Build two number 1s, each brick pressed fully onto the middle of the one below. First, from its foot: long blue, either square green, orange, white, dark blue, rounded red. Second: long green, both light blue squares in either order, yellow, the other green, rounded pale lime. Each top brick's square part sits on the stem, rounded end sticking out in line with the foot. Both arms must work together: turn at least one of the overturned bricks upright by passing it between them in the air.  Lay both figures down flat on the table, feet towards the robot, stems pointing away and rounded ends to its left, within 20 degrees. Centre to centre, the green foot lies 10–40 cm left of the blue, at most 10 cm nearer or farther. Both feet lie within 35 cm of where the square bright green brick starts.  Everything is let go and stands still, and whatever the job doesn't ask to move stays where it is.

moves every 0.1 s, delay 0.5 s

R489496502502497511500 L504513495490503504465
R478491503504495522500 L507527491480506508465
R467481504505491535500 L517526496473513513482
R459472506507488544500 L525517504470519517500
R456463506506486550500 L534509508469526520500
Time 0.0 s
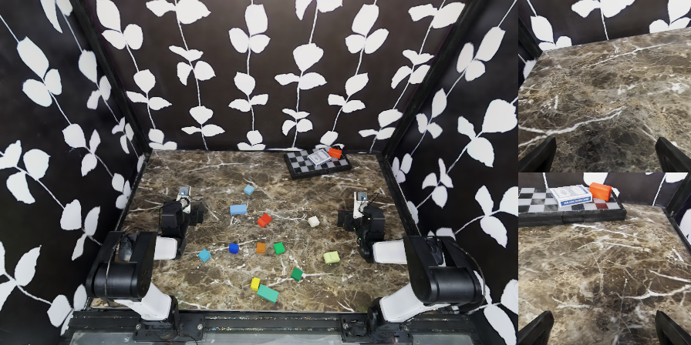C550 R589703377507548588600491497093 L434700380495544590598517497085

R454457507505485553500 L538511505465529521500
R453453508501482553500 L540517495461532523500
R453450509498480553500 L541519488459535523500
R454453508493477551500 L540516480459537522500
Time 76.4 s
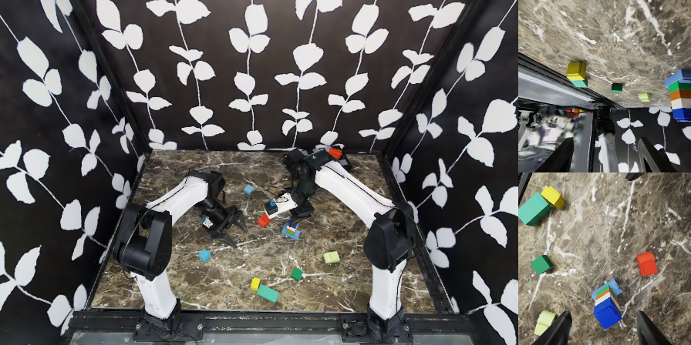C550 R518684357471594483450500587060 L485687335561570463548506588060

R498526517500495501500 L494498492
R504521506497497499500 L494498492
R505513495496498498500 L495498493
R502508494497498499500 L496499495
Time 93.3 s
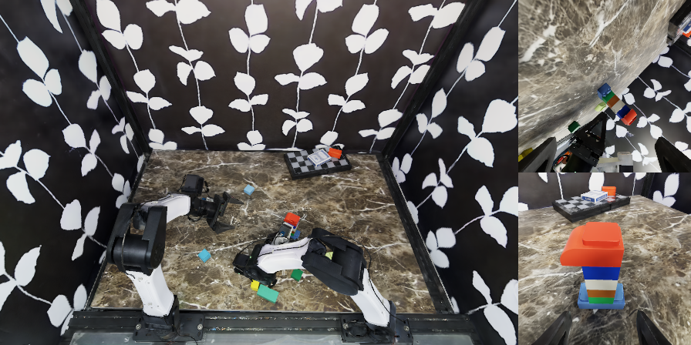C550 R527706350546534582588498452060 L483699366584552511534432565092

R504505523
R506503520501499501500
R505499518502499502500
R503496515503499503500
R504495511502499502500
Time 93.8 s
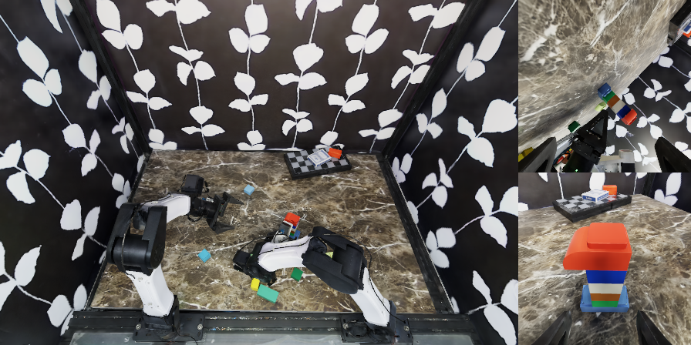C550 R527707354546535582587499451060 L483699365584552510534432565092

R503494508502499502500
R502493506502499502500
R501492503503499503500
R500492502503499503500
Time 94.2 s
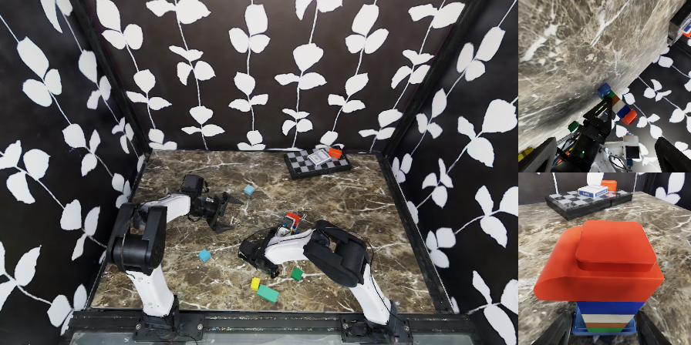C550 R531711359547536580587496451060 L483699365584552510534432565092

R499491502503499503500
R498491502503499503500
R498491501503499503500
R499491501502499503500
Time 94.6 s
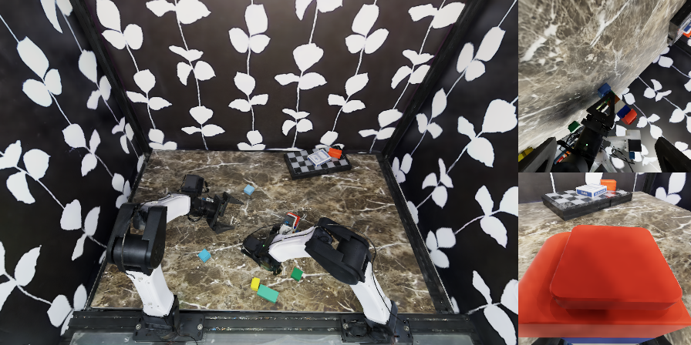C550 R532711361548536580587495450060 L483699365584552510534432565092

R499492501502499502460
R499495501501500501460
R499499501501500501460
R500501500500500500470
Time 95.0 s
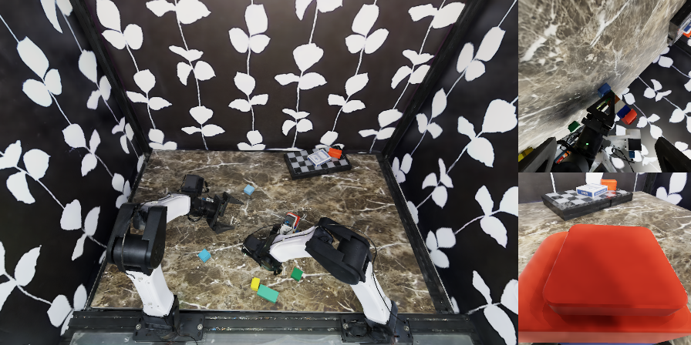C550 R532711361547536581587496451060 L483699365584552510534432565092

R500501500500500500470
R501501500500500499470
hold
hold
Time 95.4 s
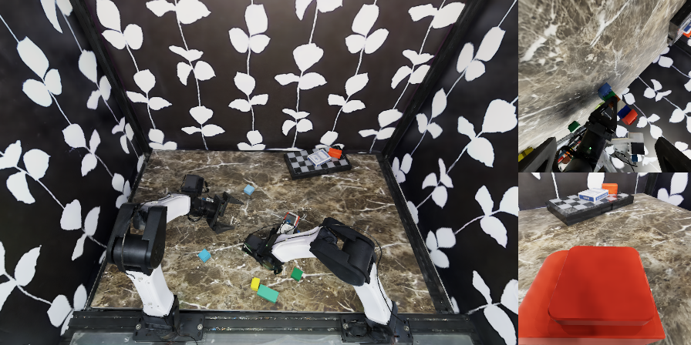C550 R532709361546535582587499451031 L483699365584552510534432565092

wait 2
R499498497495498501490
R497495495491497502490
R496494491479493505490
R495494487468490508490
R496497484460488510490
R496503481455487510490
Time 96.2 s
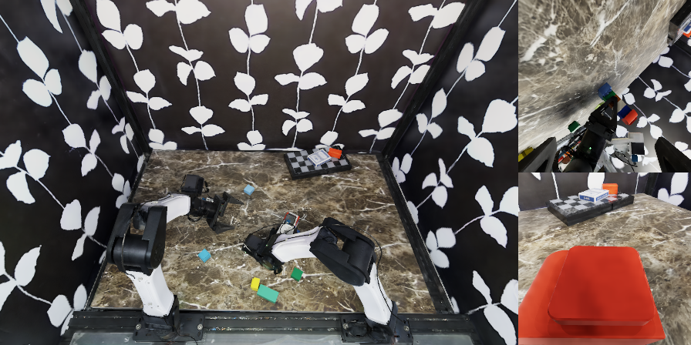C550 R532709361546535582588498452031 L483699365584552510534432565092

R495510478452485509490
R491510476451484510490
R488506476452484512490
R487502474452485514490
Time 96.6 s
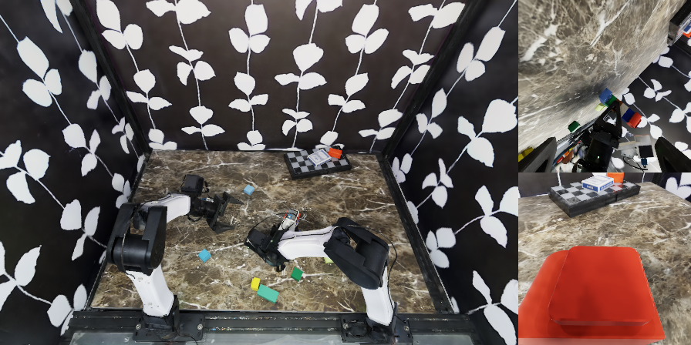C550 R532704360538553576590495458031 L483699365584552510534432565092

R487500474453485514490
R488501472452485514490
R489506470451485513490
R490510468449485512490
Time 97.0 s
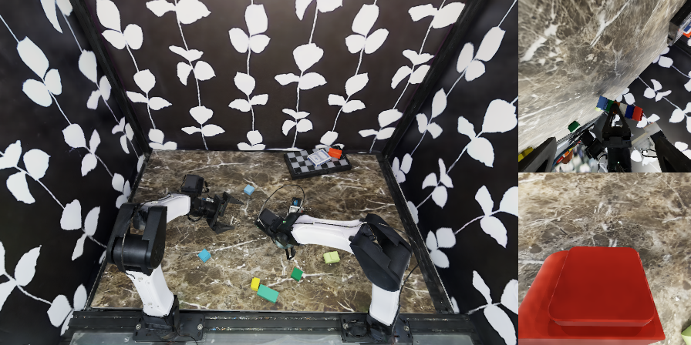C550 R534706358528582550595486471031 L483699365584552510534432565092

R491510470451487513490
R490507473453488513490
R487515485465492513490
R484523497476496511490
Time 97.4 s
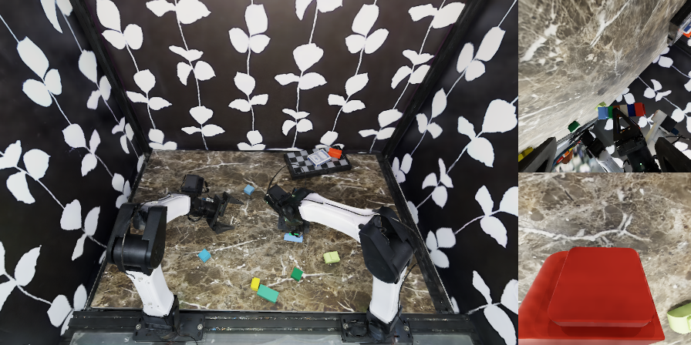C550 R533704357513598517598489486031 L483699365584552510534432565092

R488524492483498508490
R490519487487499506490
R492509486490500505490
R492505487492501505490
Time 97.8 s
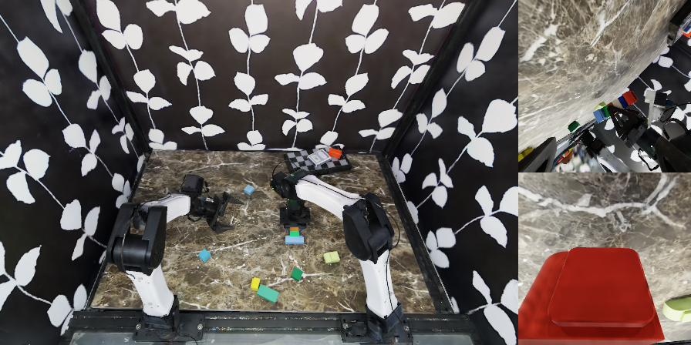C550 R532709356506598480600494499031 L483699365584552510534432565092

R492504488492501504490
R492505488492501504490
R492504489493501504490
R492504489493501504490
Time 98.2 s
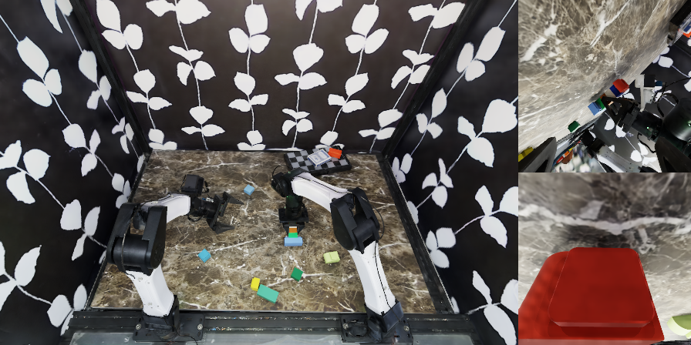C550 R532715356505596471600496502031 L483699365584552510534432565092

R493503490493501503490
R495502492494501502490
R497500494496501501490
R498497498
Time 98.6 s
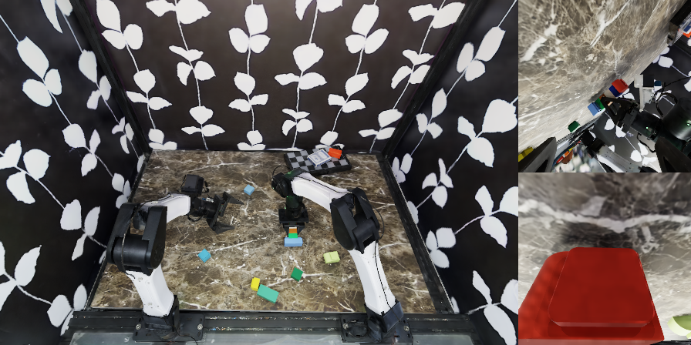C550 R532715356504595471600497502031 L483699365584552510534432565092

R498496501
R499496502
R499497503
R500498502
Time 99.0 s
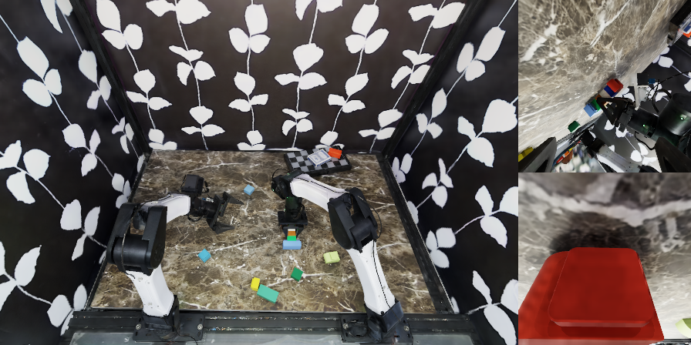C550 R531717353502593464600499501031 L483699365584552510534432565092

hold
hold
hold
R500505501
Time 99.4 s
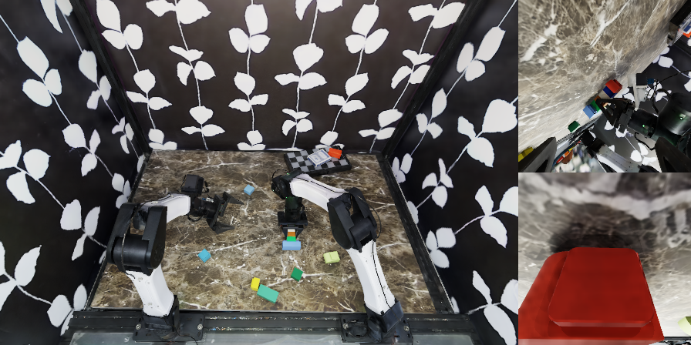C550 R530716353501593464600499501031 L483699365584552510534432565092

R500510501
R500510501
R501509501
R501509500
R501509500
R501509499500500500531
R501509499500500500531
R502508499500500499527
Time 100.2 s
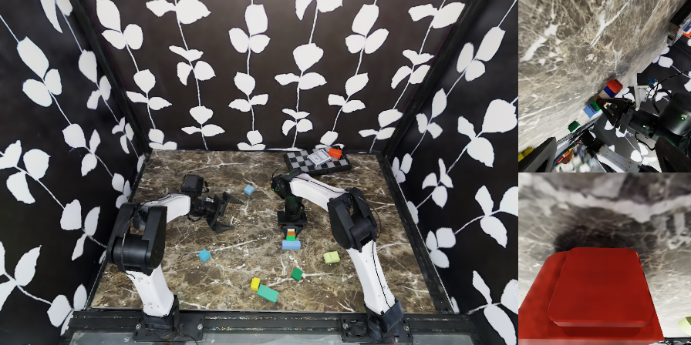C550 R530716354501594465600500501031 L483699365584552510534432565092

R501505500
R500503501
R500502500
hold
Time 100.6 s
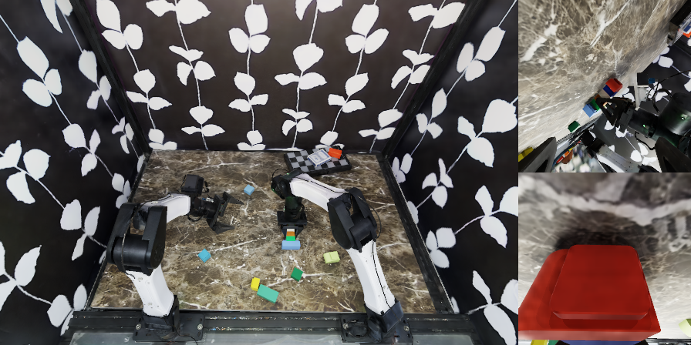C550 R530717354500594465600500501059 L483699365584552510534432565092

R506487492496500498500 L502485505511500495500
R511472484492500495500 L504469510521500490500
R500452490500492499500 L503451501532499484500
R487435500509485505500 L501434492539499481500
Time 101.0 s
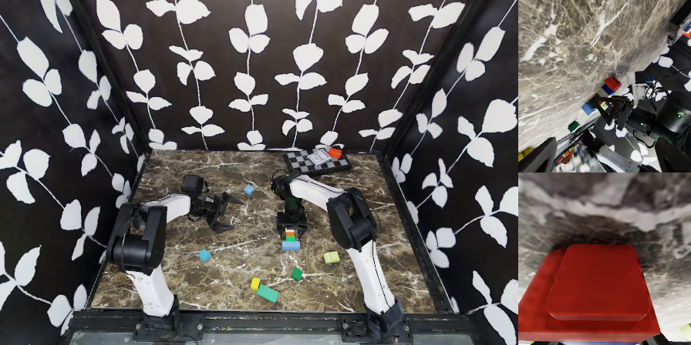C550 R530718354500594465600500501060 L483699365584552510534432565092

R467440486517470511500 L499429485541500480500
R454449464521458513500 L499428486541500481500
R453468440520450512500 L499438486537501483500
R455486433519447511500 L499446484534501484500
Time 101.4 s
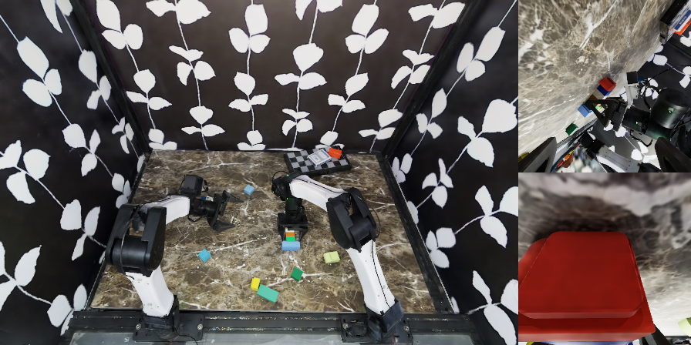C550 R532716351503592460600497501060 L483695367587546517529423557092

R463497435518448512500 L499457485528501487500
R466499440518450513500 L499464486523500490500
R470496446516456515500 L499472489518500493500
R471494452514461515500 L499479490514500496500
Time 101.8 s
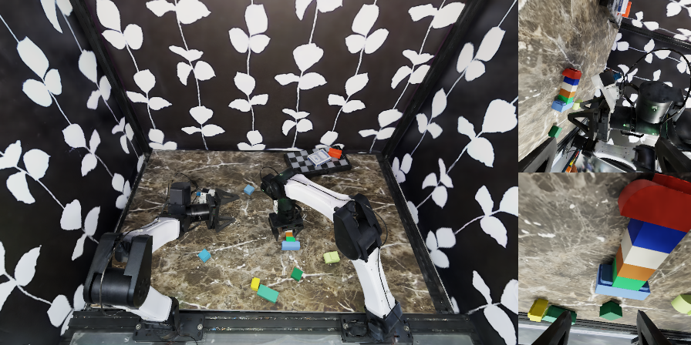C550 R519702340505597476593504537060 L482679362592522532513405528092

R482497470510475512500 L499486492510500497500
R491502486507485508500 L499490493507500498500
R495499499505494506500 L499492494506500499500
R494494506504497505500 L499494495505500500500
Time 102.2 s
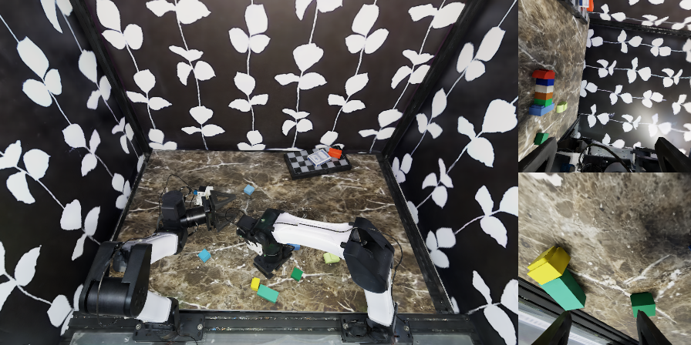C550 R511706313509599490560503580060 L482671359594506534502401511092

R491489506504498506500 L499495495505500500500
R492489505503498506500 L499495495505499500500
R492489504503499505500 L500495496505499500500
R493489504503499505500 L500496497504500500500
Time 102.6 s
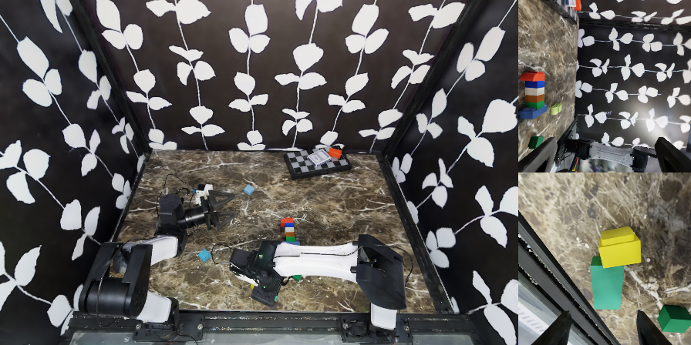C550 R510709303506600496541501591060 L482669358594502534500400507092

R494489504503499505500 L500497500
R495490504502499504500
R496494502
R498498501
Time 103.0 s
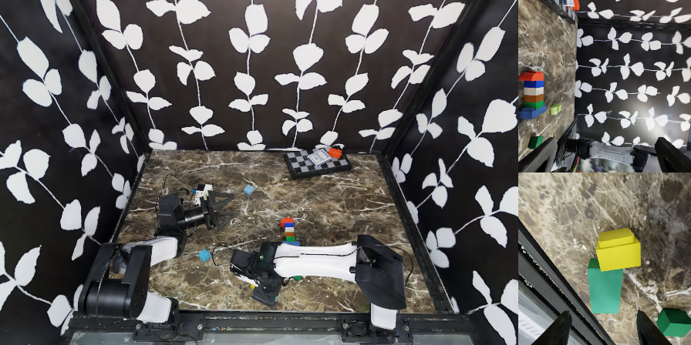C550 R509709303505600497540501591060 L482668357594502534500400505092

R498500500
hold
hold
hold
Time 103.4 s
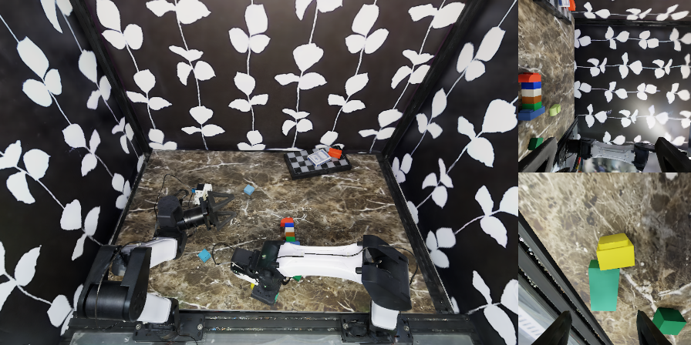C550 R508707304501600499539500592060 L482667357594501534500400502092

hold
hold
hold
R496511500500501502500
R493521501501502504500
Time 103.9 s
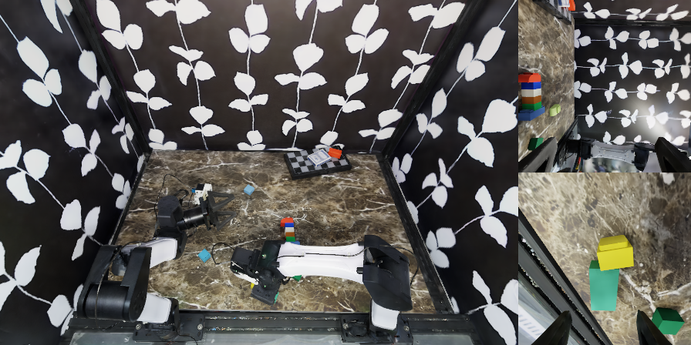C550 R507706304500600499539500592060 L482667357594501534500400502092

R497530500500502502500
R505538498499501498500
R508534497499501496500
R509529496498501496500
R508519497499501497500
R507513497499501497500
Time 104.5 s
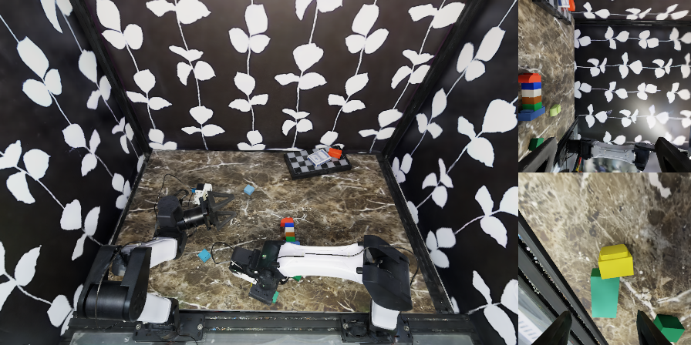C550 R505710305496600501539501592060 L482667357594501534500400502092

R507511497499501497500
R508511497499501496500
R508511497499501496500
R508511497499501496500
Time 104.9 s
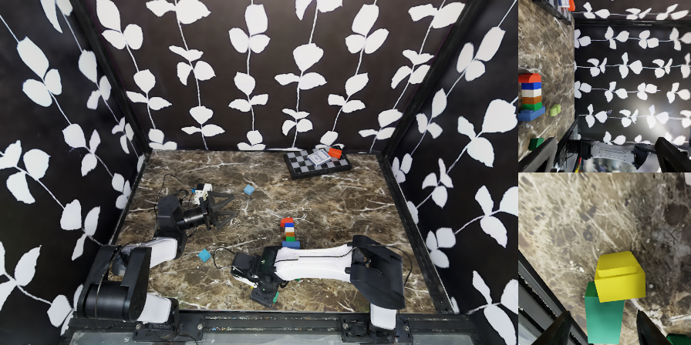C550 R506715305498600500539501592060 L482667357594501534500400502092

R508510497499501497460
R506506498499501498460
R502502499500501499460
R501498500500501499469
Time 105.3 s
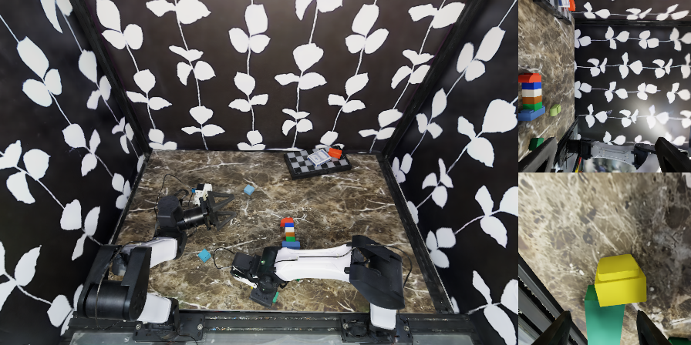C550 R506716305498600500539501592060 L482667357594501534500400502092

R501498499499501499470
R501498499499500499469
R501498499
R501498499
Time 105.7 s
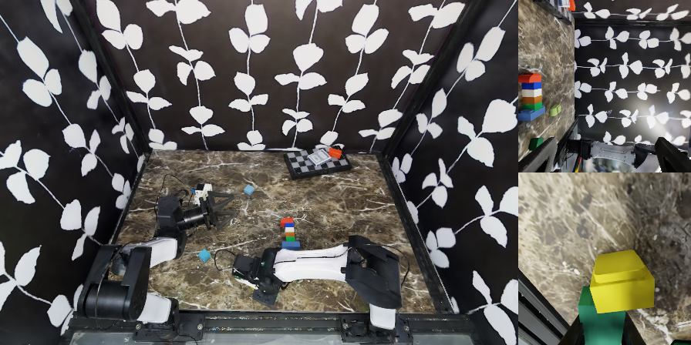C550 R508718304500600500540500592031 L482667357594501534500400502092

R501498499
R501498499
R501498499
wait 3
R498499500
R498499500
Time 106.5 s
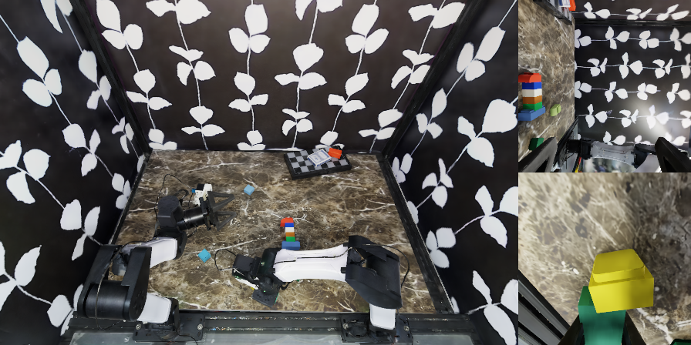C550 R508718304501600500541500591031 L482668357594501534500400502092

R498499501
R498499501
R498499501
R497499500
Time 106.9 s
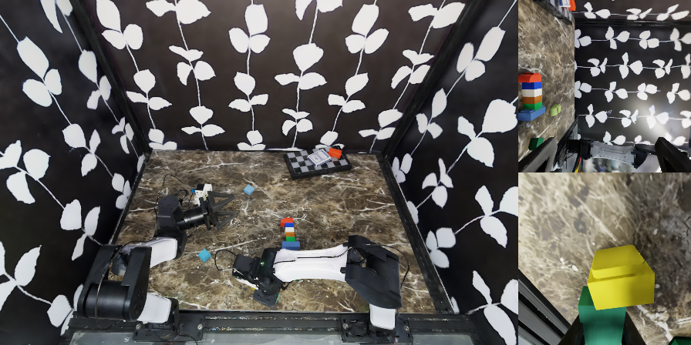C550 R509718304502600499541500591031 L482668357594501534500400502092

R498499500
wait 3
R511489499499500497490
R523479496498499493490
R508453506500493506490
R487430516503487522490
R477419535507485541490
R476421547510484553490
R483434552511484556490
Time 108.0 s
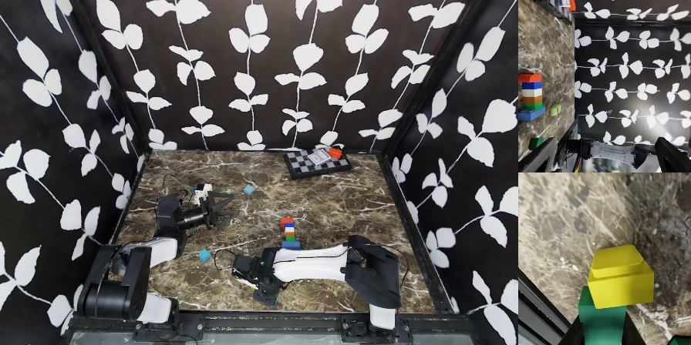C550 R510717304505600498540500591031 L482668357594501534500400502092

R482445550512482557490
R475446549514481558490
R471440548517481560490
R472438546518482557490
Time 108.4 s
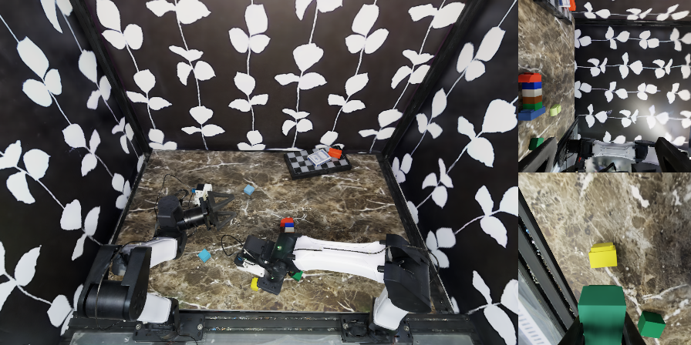C550 R507694314473596503532506595031 L482668357594501534500400502092

R475438542519484554490
R477445535518485548490
R480455528515486542490
R483461521512488536490
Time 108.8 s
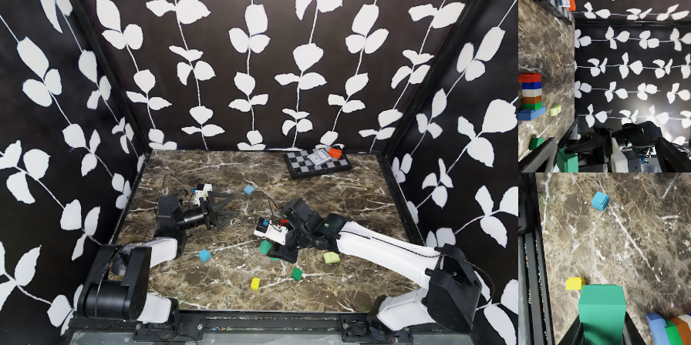C550 R507682335426566508521511597031 L482668357594501534500400502092

R485463517511489533490
R488473514508492526490
R489483513506495520490
R487486506505496514490
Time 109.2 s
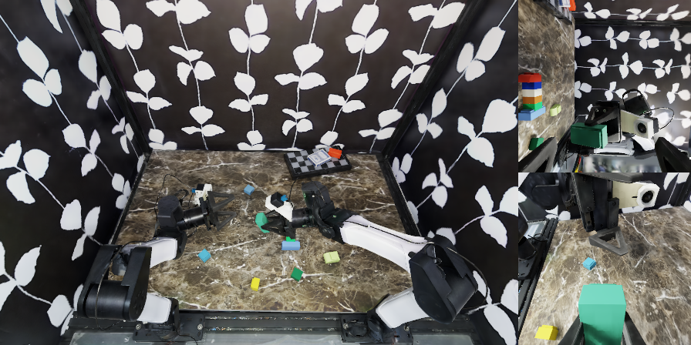C550 R502672348406533508510506599031 L482668357594501534500400502092

R483485501505496510490
R486481498506497507490
R491482497505497506490
R496488497504498504490
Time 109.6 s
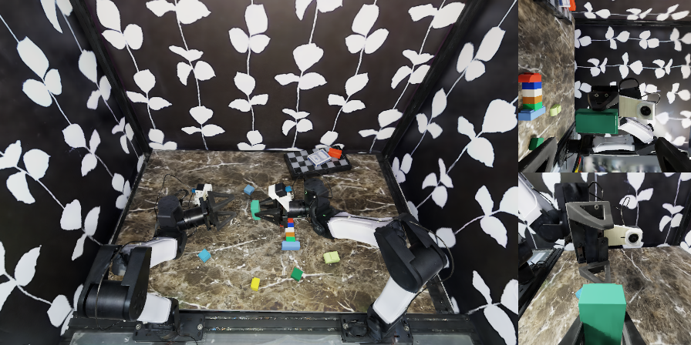C550 R497671356400509503503505600031 L482668357594501534500400502092

R498491499503499503490
R498492499503499503490
R499492499503499503490
R499494498502499502490
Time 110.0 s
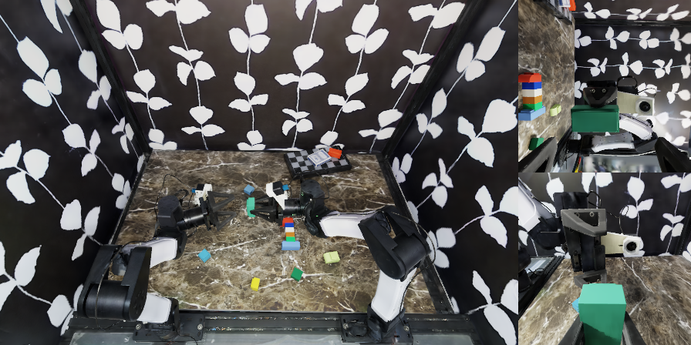C550 R493669356400504501501503600031 L482668357594501534500400502092

R499496498
R499498499
hold
hold
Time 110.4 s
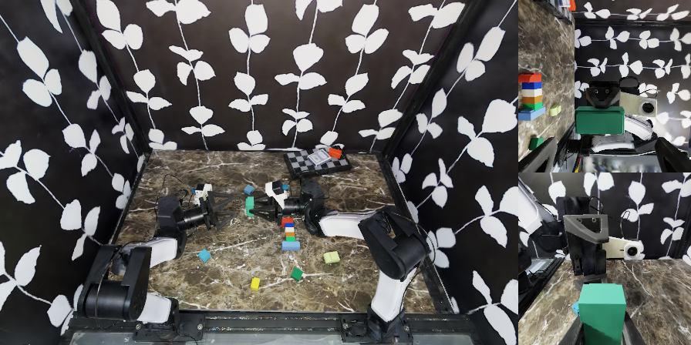C550 R493667356400502501501502600031 L482668357594501534500400502092

hold
hold
L506500505501496500500
L512500510502493501500
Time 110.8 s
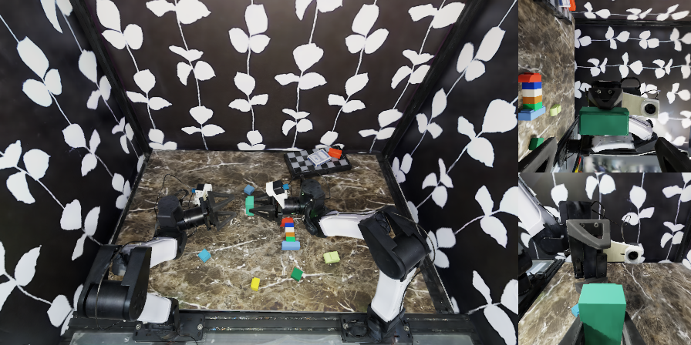C550 R493666356400501500500501600031 L482668357594501534500400502092

L522500509502494501500
L528499506502496501500
L526498505502497501500
L522496506503498500500
L515496506503498500500
L511497505
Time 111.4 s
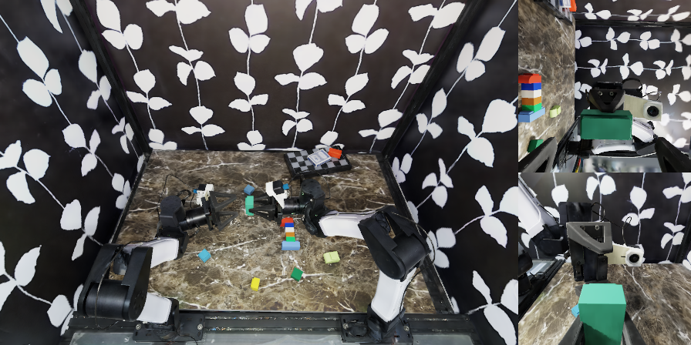C550 R493666356400501500500501600031 L487669357594502535501400503092

L506494504503498500500
L503493505504498500500
L501493505504498500500
L501494504503498500500
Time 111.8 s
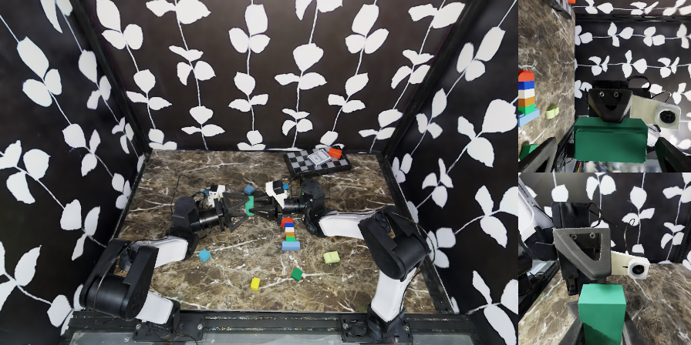C550 R493666356400501500500501600031 L494669356594503533502400504092

L501495504502498500500
L501495504502498500500
L500496503502498500460
L500497502502499500460
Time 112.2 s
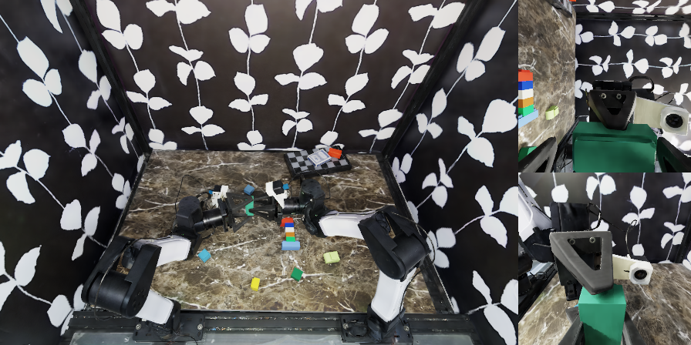C550 R493666356400501500500501600031 L495669357594503533502400503092

L500498500501500500460
L500499500501500500460
L500499500501500500460
L500499500501500500460
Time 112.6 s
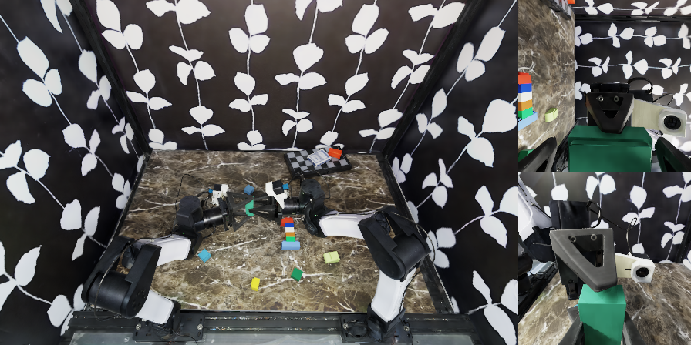C550 R493666356400501500500501600031 L495668357594502535502400502073

hold
hold
hold
hold
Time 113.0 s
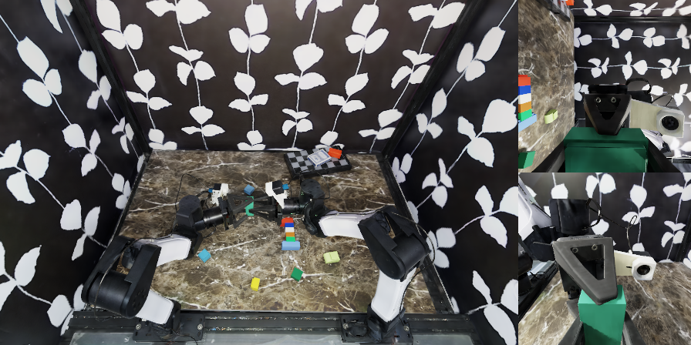C550 R493667356400502500500502600031 L495668358594502535502400501063

R500499500501500501522
R500499500501500501522
R500499500501500501520
hold
R500502500
R500503500
R512502495499497500500 L492514505493495503490
R523501491500494500500 L483528510487490507490
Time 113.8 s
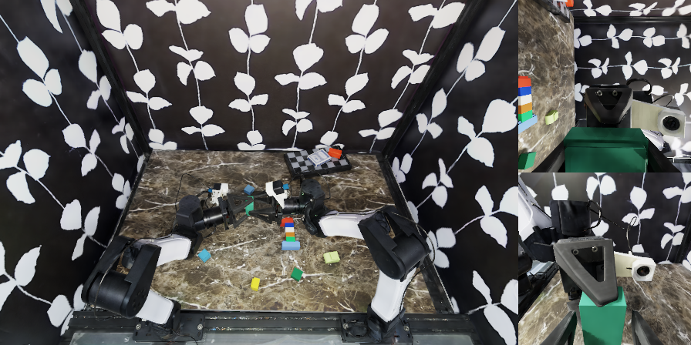C550 R493666356400501500500500600051 L495668358594502535502400500063

R548506501500496500500 L491547507480487517490
R568509515501499500500 L502560502477486525490
R574507521502502501508 L510569493476487535490
R568506519502503501508 L512574484477490542490
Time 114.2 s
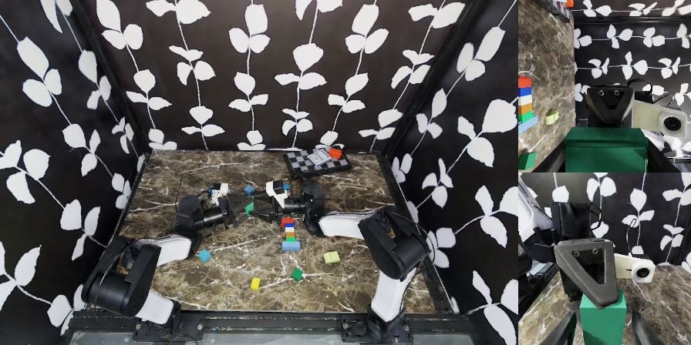C550 R494666355400500498498500600051 L495669358593504536503400502063

R548506508501501500500 L504573477482493550490
R532508502499500499500 L497571471485496555490
R516507497 L489565466490500558490
R508507495 L482562464492504560490
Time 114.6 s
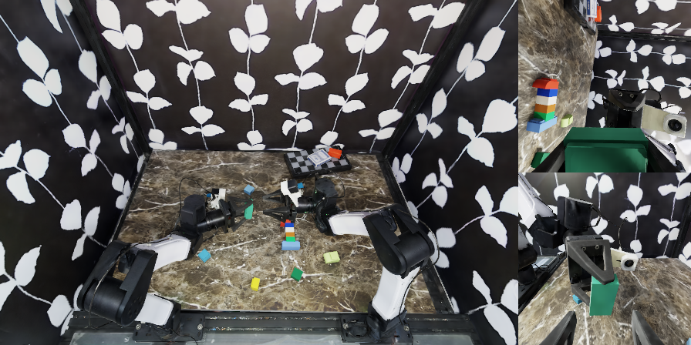C550 R511669363400501502502501600055 L497680359587525543519404518063

R504507494 L473557464495507561490
R504507496 L467549465498510561490
R504507496 L466537467501513558490
R504507497 L467528470503515555490
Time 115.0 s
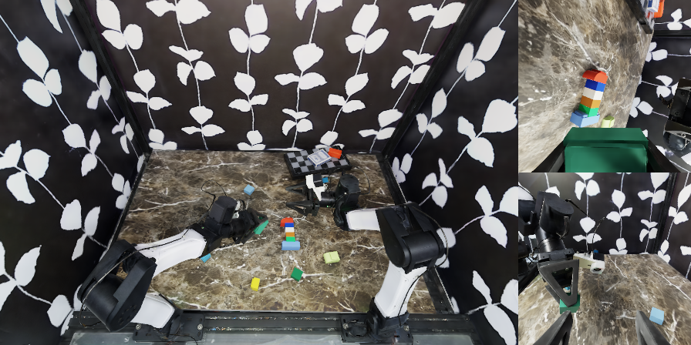C550 R524670367400500505505499600059 L506696350563568537563427526063

R504506497 L479528479504513542490
R502503498 L491530486505511529490
L485532491502506521490
L479531493500502516490
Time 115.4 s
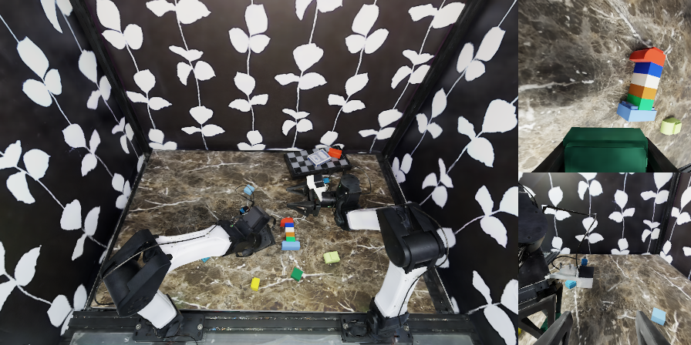C550 R524670366400500504504499600059 L506706339526591532594468514063

L479521497500499512490
R500498500 L480516498499498509490
R500498500 L480514497499498509490
R500498500 L481514496498499508490
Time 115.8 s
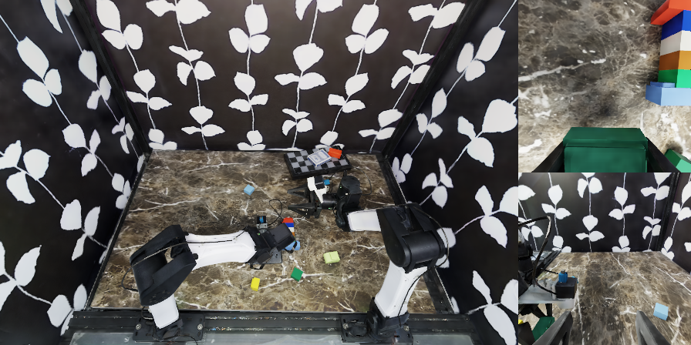C550 R525672366400501504504501600059 L507713334508594533600491500063

R500498500 L481514496498499508490
L481514496498499508490
L483512496498498508490
L487507498499499506490
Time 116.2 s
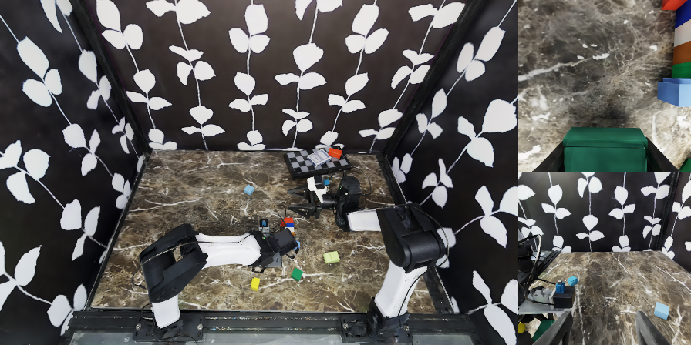C550 R525672366400501504504502600059 L507715334506594534600494499063

L491503499499499504490
L495500500
L497500500
hold
